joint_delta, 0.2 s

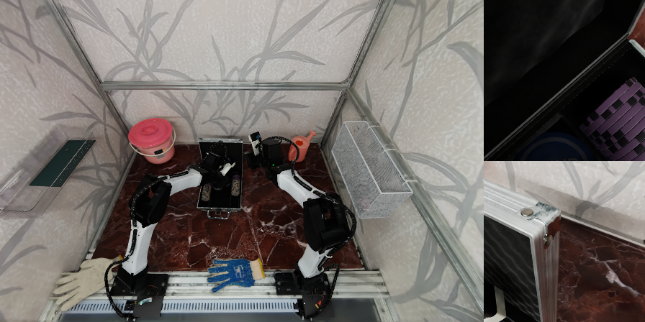R joints 18 99 71 1 -10 -5, 485 -121 212, 78 43 -45, 48 -88 -1, 57. L joints -31 129 91 -14 7 11, 470 1 32, 46 -40 -79, -69 -72 -3, 46. Camera -123 -73 886, 64 -1 -77, -1 -100 0

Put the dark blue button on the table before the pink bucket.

R500500500500500500499 L495436480461492496496
